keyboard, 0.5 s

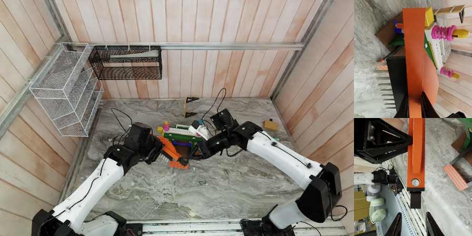R 63 669 354, -77 62 -12, 47 69 56, 32. L -62 692 405, 47 71 52, 46 -71 54, 16. Camera 887, 0 78 63, 100 0 0

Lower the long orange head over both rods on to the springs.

R> d10 r17 w17 i5 q2 L> x16
